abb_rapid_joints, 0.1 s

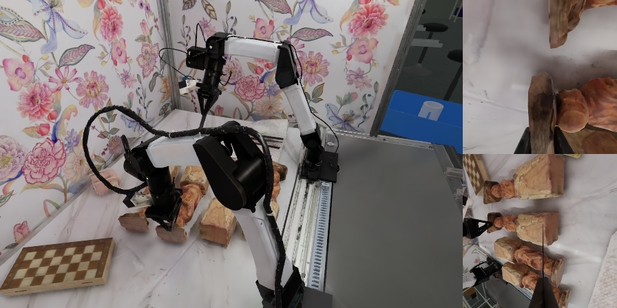R joints 4 117 122 -88 -34 5, 398 -183 228, 6 56 -83, 4 -83 -56, 1. L joints -18 112 87 -67 0 -25, 342 197 79, -3 1 -100, 13 -99 -2, 23. Camera 11 595 675, 28 -75 -59, -94 -34 -1
T_ROB_R: MoveAbsJ [4.0,117.2,122.4,-87.9,-33.7,5.1], vmax, fine, tool0;
T_ROB_R: g_MoveTo 1.5;
T_ROB_L: MoveAbsJ [-17.6,112.4,87.3,-67.2,-0.1,-25.2], vmax, fine, tool0;
T_ROB_L: g_MoveTo 23.5;

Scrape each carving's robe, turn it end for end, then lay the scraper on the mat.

T_ROB_R: MoveAbsJ [-0.7,116.7,123.2,-89.0,-32.4,2.7], vmax, fine, tool0;
T_ROB_R: g_MoveTo 0.0;
T_ROB_L: MoveAbsJ [-12.3,109.2,86.4,-70.0,-4.2,-19.5], vmax, fine, tool0;
T_ROB_L: g_MoveTo 0.0;
